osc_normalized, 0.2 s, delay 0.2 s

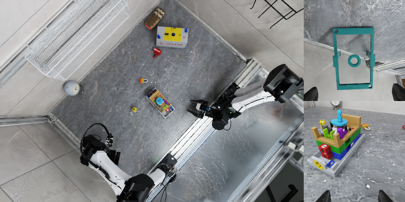R 145 -90 72, 87 37 -32, 39 -92 0, 60. L 279 459 108, -37 44 -82, -77 -64 0, 95. Camera 289 91 928, 5 -5 -100, -73 -68 0

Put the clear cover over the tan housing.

[0.000, 0.000, 0.000, 0.000, 0.000, 0.000, -0.24, -0.022, 0.047, -0.099, 0.000, -0.011, -0.015, -0.98]
